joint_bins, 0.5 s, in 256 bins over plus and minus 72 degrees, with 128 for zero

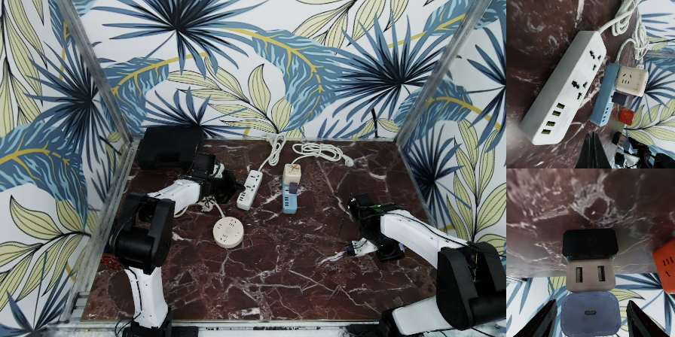R joints 12 85 47 -56 40 -79, 233 -369 75, 7 -65 -76, 100 6 5, 64. L joints -14 111 70 -9 37 -54, 437 91 88, 36 -71 -60, 29 -53 80, 0. Camera -112 78 890, 62 -3 -78, -1 -100 2

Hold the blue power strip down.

131 126 137 108 125 139 205 119 126 122 158 118 105 0
